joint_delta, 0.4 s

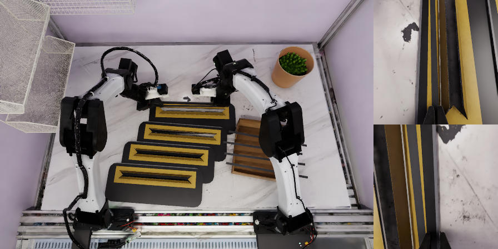R joints 21 142 119 -61 -14 -65, 447 -79 16, 1 26 -97, 100 -3 0, 10. L joints -6 135 97 -49 42 83, 433 137 18, -2 -68 -74, -100 2 2, 0. Camera 40 24 863, 34 0 -94, 2 -100 0

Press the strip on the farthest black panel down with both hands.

R500497509476500500499 L501488500503502501500
